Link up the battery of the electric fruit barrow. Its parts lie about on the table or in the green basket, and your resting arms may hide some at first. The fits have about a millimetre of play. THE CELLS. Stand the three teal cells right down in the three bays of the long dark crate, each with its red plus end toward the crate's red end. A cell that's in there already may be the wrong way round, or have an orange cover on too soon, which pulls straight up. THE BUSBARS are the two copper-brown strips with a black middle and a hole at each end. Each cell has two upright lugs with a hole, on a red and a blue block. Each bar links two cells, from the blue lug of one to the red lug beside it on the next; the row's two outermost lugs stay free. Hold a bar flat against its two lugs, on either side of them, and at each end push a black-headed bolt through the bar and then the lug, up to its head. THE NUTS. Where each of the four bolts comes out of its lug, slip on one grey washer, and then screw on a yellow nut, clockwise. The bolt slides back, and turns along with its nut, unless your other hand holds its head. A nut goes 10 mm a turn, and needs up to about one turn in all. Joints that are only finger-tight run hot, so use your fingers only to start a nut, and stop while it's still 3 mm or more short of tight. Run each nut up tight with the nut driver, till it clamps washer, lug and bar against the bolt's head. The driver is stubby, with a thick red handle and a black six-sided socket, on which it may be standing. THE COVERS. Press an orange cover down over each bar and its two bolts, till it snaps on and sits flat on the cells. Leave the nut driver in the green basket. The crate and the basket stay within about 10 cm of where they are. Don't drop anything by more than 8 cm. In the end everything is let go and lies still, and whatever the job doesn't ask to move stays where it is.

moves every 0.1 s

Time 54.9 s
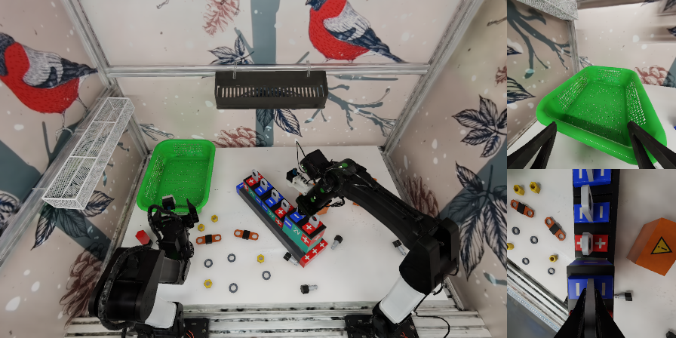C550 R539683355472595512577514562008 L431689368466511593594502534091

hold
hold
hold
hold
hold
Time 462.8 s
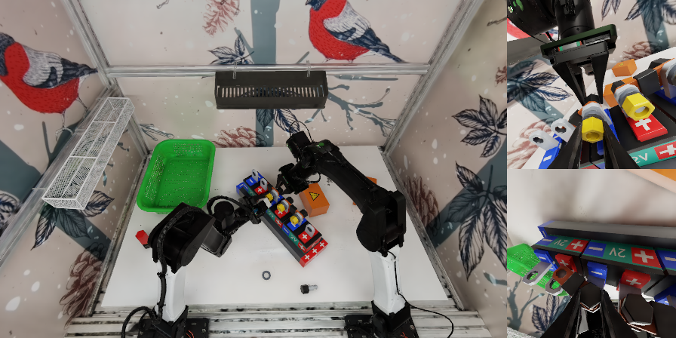C550 R523688380456590507553532422024 L515688374580498560549561438024

R499501499 L501500499565496548490
R499501499 L501500499565496548490
R498501499 L502501499564497548490
R498501499 L501501498565497548490
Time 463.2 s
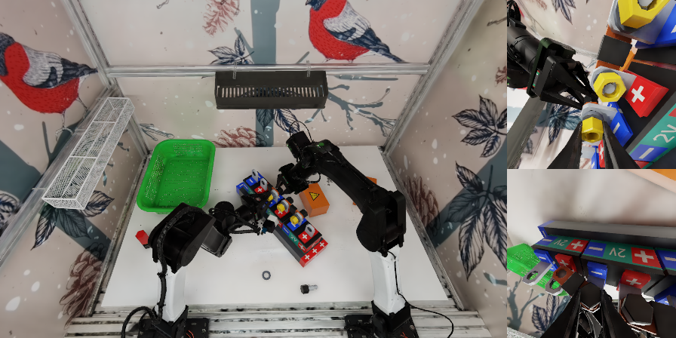C550 R523688380456590507554532422024 L516688374580498560511599488024

L501501498547498535490
L502501499530499522490
L503500500518499513490
L504500501510500508490
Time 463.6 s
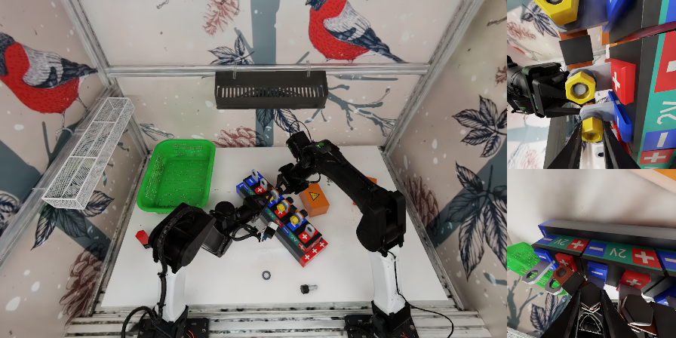C550 R523688380456590507555533423024 L516688374579498561489598518024

L500500500500500500490
L500500500500500500490
hold
hold
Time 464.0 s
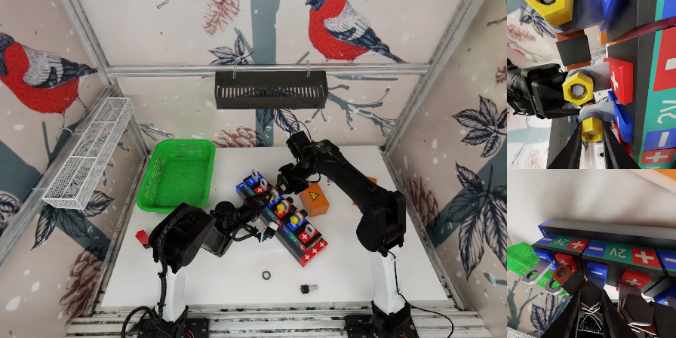C550 R523688380456590507554533423024 L516688374579498561488597519024

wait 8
L500500500500500500516
L501500499500500500516
L501500499500500500514
hold
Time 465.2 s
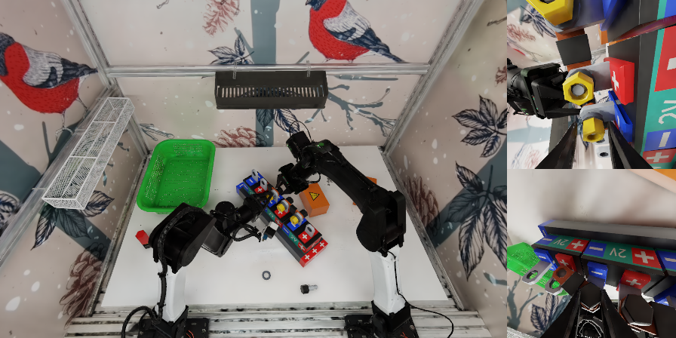C550 R523688380456590507554533423024 L516688374579498561488597519038

L501500499484501488500
L500500499468502476500
L500500499454503466500
L499499500448503461500
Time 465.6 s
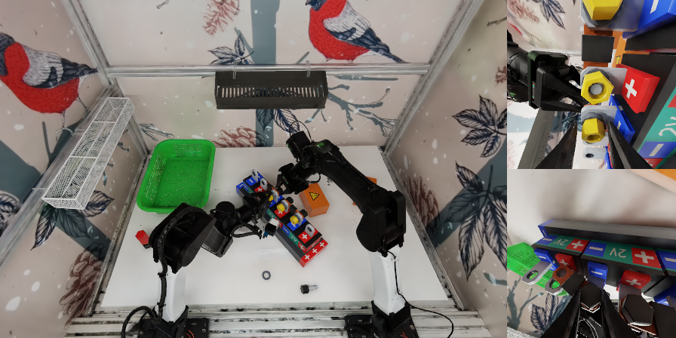C550 R523688380456590507554533423024 L516688374579498561509599492038

L499499500444503458500
L499499500442503457500
L499499500442503456500
L498499500441503456500
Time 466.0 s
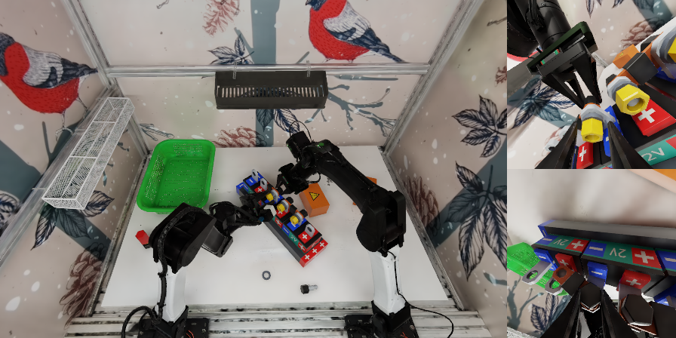C550 R523688380456590507554533423024 L516688374579498561541576450038

L498499501441503456500
L498499501441503456500
L498499501441503456500
L498499501441503456500
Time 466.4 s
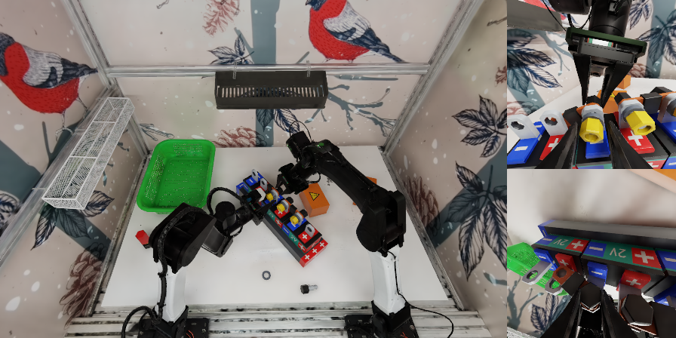C550 R523688380456590507554533423024 L516688374579498561561508421038

L498499501457503468500
L498499501473502480500
L499499500487501490500
L499500500494501495500
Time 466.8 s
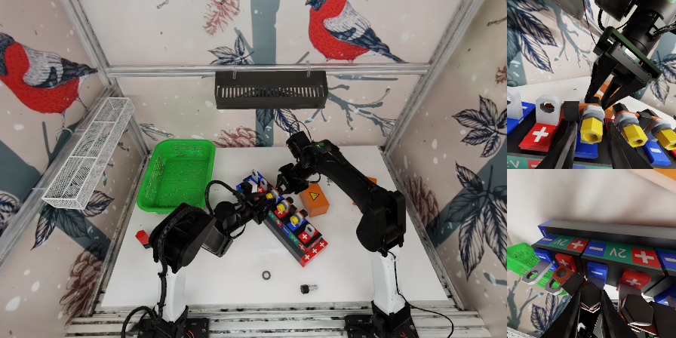C550 R523688380456590507554533423024 L516688374579498561558473423038

L499500500497501498462
L499500500499501499462
L500499500500501500476
L500499500500500500476
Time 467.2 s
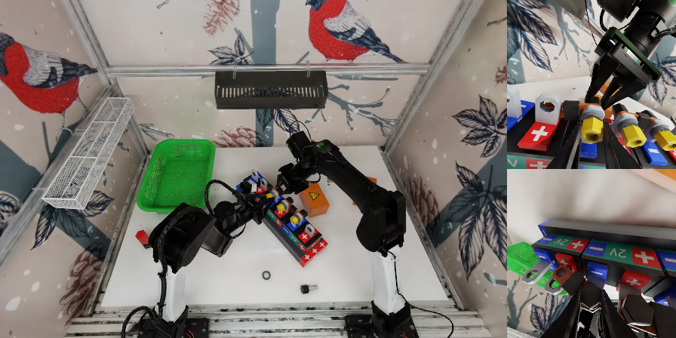C550 R523688379456590507555533423023 L516688374580498561557471424026

L500500500500500500476
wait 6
L500499500517499513490
L502499501533498525490
L503499501548498536490
L503499501557497543490
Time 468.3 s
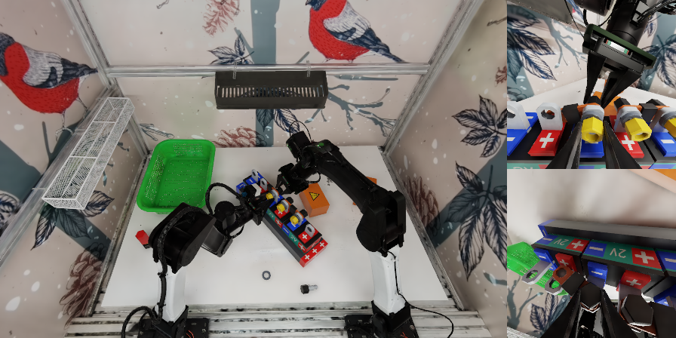C550 R523688379456590507555533423023 L516688374580498560560494420025

L501499502562496546490
L501499502565496548490
L501499502551497537490
R499501499499503501490 L502499503534497525490
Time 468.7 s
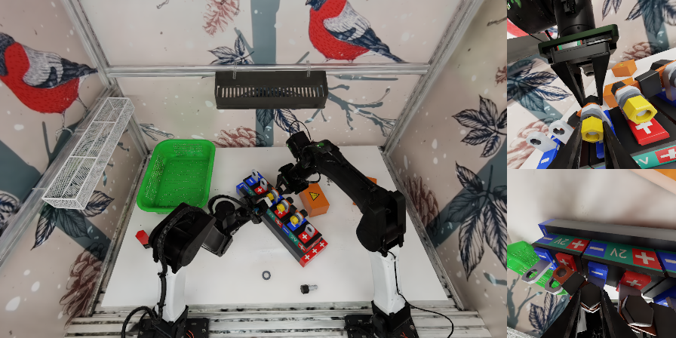C550 R523688380456590507556533424023 L516688375580498560551555434024

R499501499499503501490 L502499503522498516490
L502499503516499512490
L500500500500500500490
L500500500500500500490
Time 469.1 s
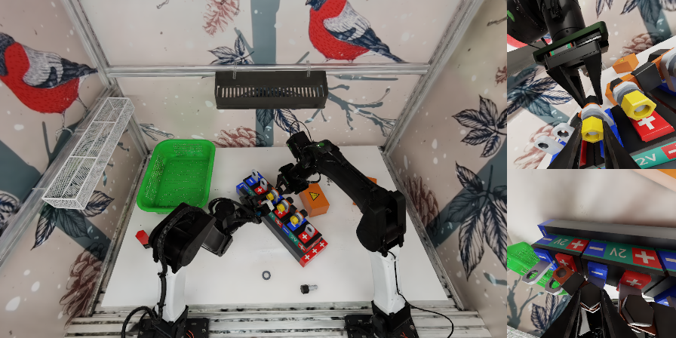C550 R523688380456589507554533423023 L516688375580498561548563439024

hold
hold
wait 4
R499501499500501500520 L500500500500500500517
R499501499500500500520 L500500500500500500517
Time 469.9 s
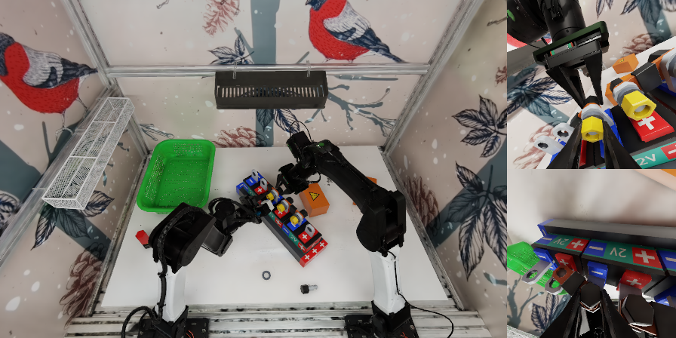C550 R522688379454589505554533423033 L516688375580498560548563439032

R499500499500500500517 L500500500500500500515
R507503505502501497500
R529496515505503494500
R542487519506502493500
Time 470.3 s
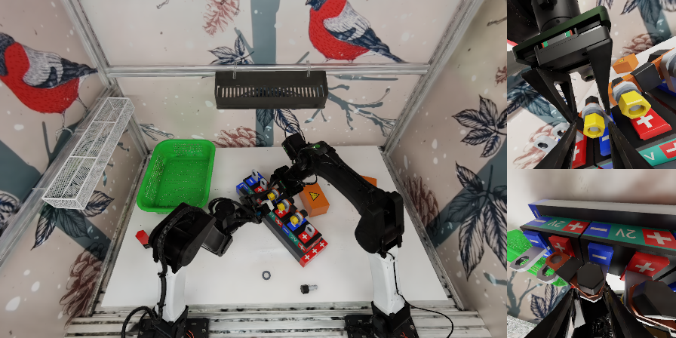C550 R518687376450587501556533424042 L516688375580498560548563439040

R540487517506501493500
R537483513511493493500 L489500493498500499500
R533486505514486492500 L477500486496500498500
R533487501516480491500 L477499484489501494500
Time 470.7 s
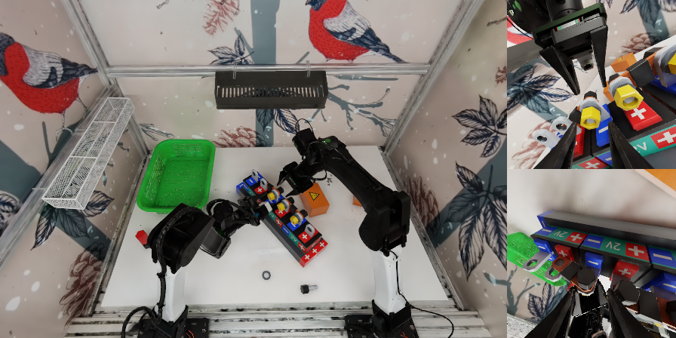C550 R526683377452588502561535429042 L513690373579500561548560437040

R533488499518477491500 L481492488485501490500
R535492499517476490500 L491486494482502487515
R537497499517476489500 L495491495477502487515
R536498499517475489500 L496498496473502487508
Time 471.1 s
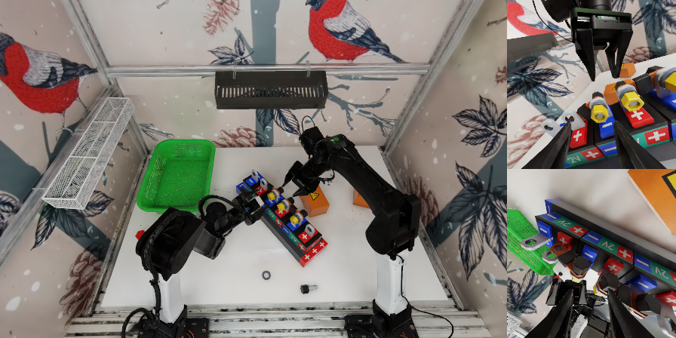C550 R530680374453588502576542451042 L510685372579499561555544429054

R536498498517475489500 L497501497472501487500
R535496498517475490500 L497502499471501487500
R534495497517475490500 L498500500472500487500
R534495494517475489500 L498497501472500486500
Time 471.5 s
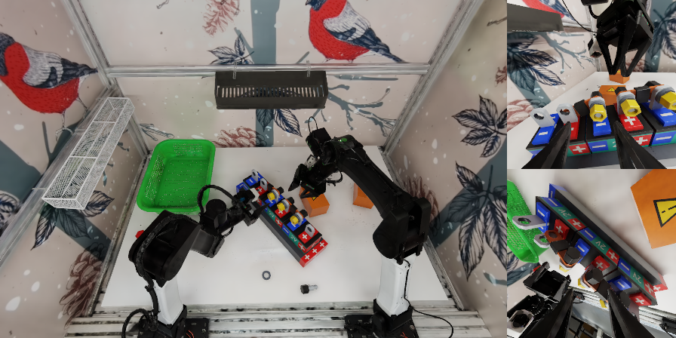C550 R536679370455589501587544476042 L509685372579504561559518421054

R533496492517474489500 L498495502473500486500
R530496489517474488500 L498496502473500486500
R528496487517474488500 L498497502473499486500
R527497485517474488500 L498498501473499486500
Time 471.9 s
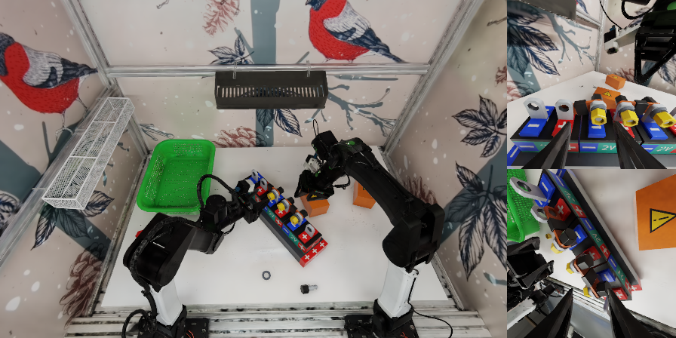C550 R540677364458591501591542504042 L509684373579508560561490421054

R527497483516474487500 L498498501473499486500
R526497481516474487500 L498497502474499486500
R523497479516474486500 L498497502474498486500
R521498475516474486500 L498498501474498486500
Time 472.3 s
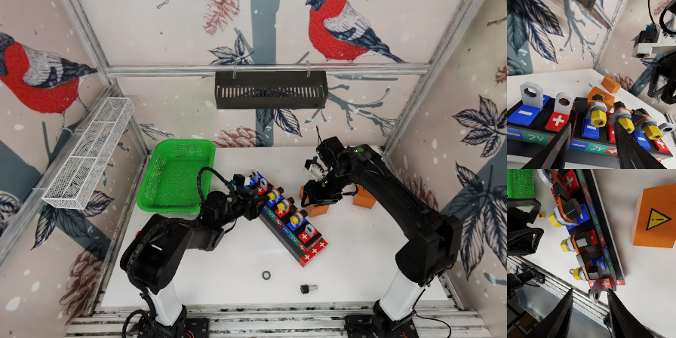C550 R544675356463593502588535531042 L509684374579512560560462429054

R520497474516474486500 L498498501474498486500
R519497473516475486500 L498498501475498486500
R518497473515475486500 L498498502475498486500
R517499473515476485500 L498499501475497486500
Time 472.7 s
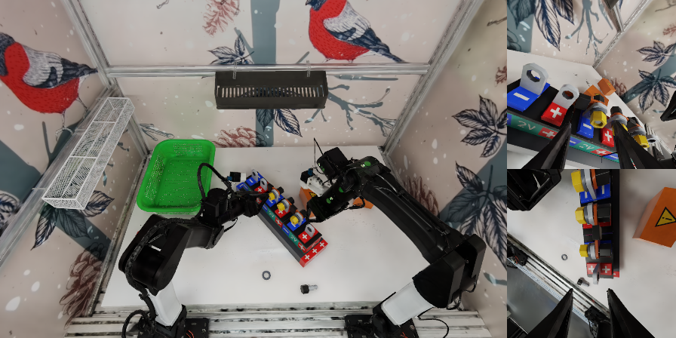C550 R545674343468595505579524557042 L509685375579516559555439443054

R516500473514476485500 L498499501475497486500
R515503474513476485500 L498499501475497486500
R515504475512476485500 L498499501475497486500
R514507477511476484500 L498500502476496486500
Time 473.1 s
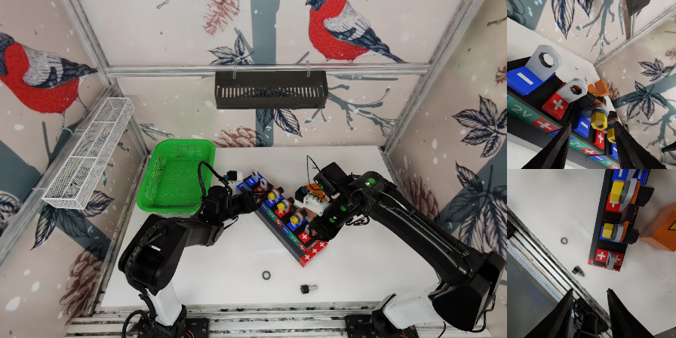C550 R545673331474596506562512577042 L508686376579520558548420463054

R513509478511476484500 L499501501476496486500
R512512480510476483500 L499503501475496486500
R511514482509477483500 L498504502475496487500
R509517485508478482500 L498505502475495487500
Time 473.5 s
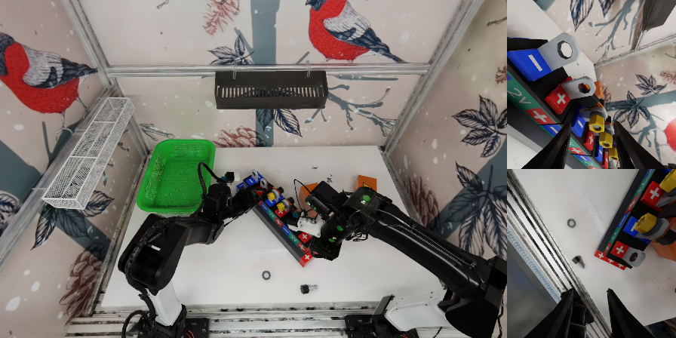C550 R545677320482598504540503592042 L508686377579522558537408485054

R508520486507478482500 L498507502474495487500
R506523488506479480500 L499509502474495487500
R505527491505479479500 L499510502474495487500
R502533494504480477500 L498509502480496491500
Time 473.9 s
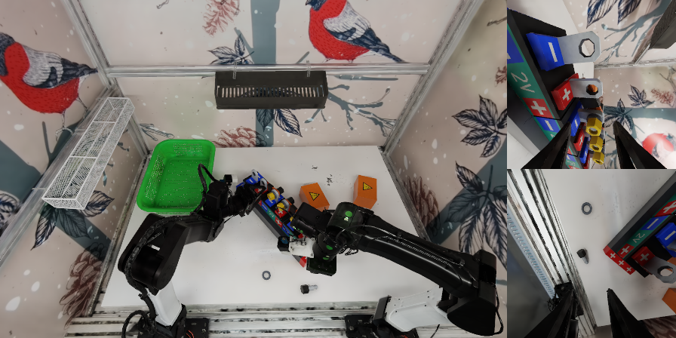C550 R543683312495600502517499599042 L508687378578524557525403507054

R501538496503481475500 L499510500486498495500
R499540498503483475500 L499509499492500498500
R498541500504483474500 L499507500495500499500
R498538502505484476500 L499507500496501500500
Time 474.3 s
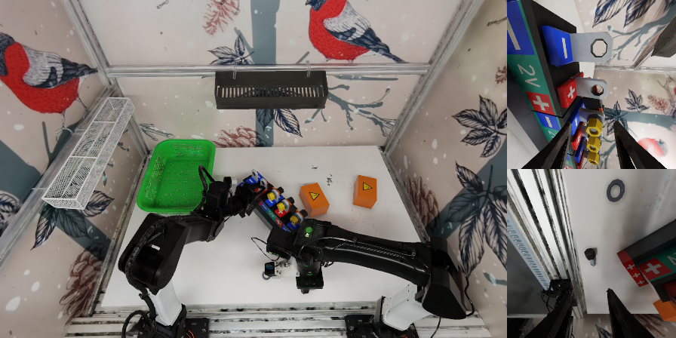C550 R540696306517599499498502600042 L508688378578526557521403515054

R498533504506486479500 L499507500497501501500
R499527507506488483500 L499505500
R501516511507491488500 L500503499
R501512513507492490500
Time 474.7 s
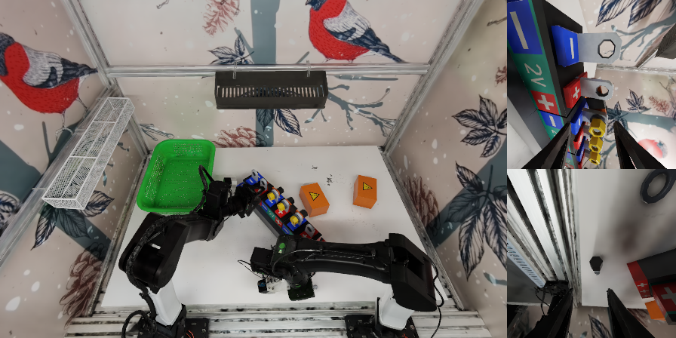C550 R538704303531595500489503599042 L508689378579527556521404518054

R500510513507492490500
R499511512507492490500
R499510512506492490500
R499508512506493492500
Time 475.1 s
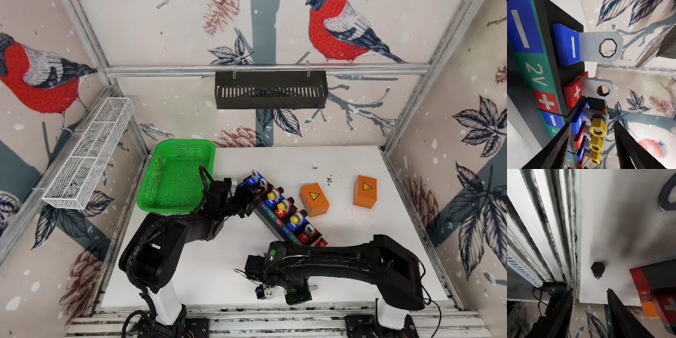C550 R537708302537593502484504599042 L508689377579528555521404518054

R499506513506493492500
R499507512506493492500
R499507512506492492500
R501505513506493493500
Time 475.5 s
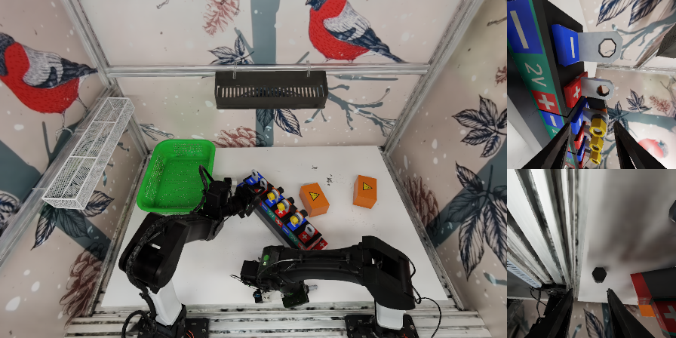C550 R536711301540591504481504598042 L508689377579528555522404517054

R502502514506494494500
R502499515506496495500
R502499515506496495500
R503499515506496495500
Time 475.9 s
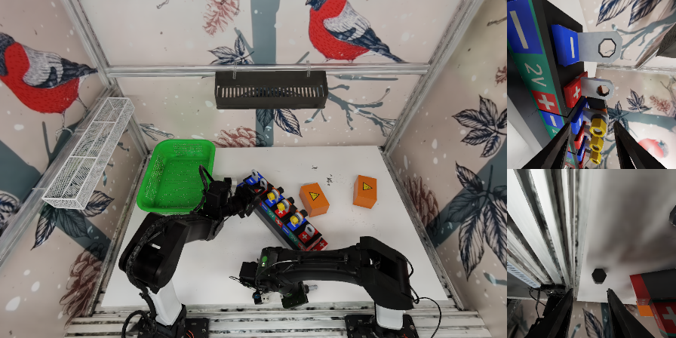C550 R536711301540591505480503598042 L508689377579528555522404517054

R504500515506496495500
R505499513505496495500
R505498510504497496500
R504498507502498497500
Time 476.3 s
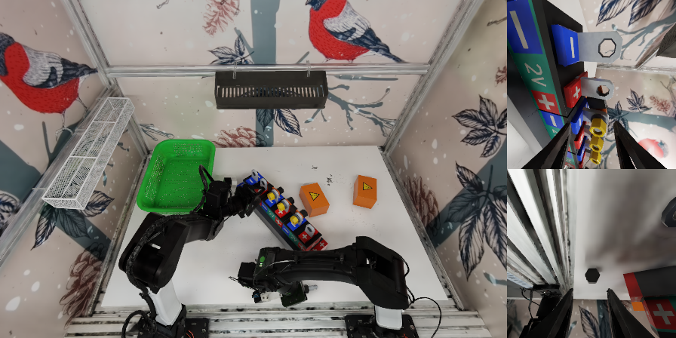C550 R536711304543590510477500597042 L508689378579528555522404517054

R504498503
R503499501
hold
hold
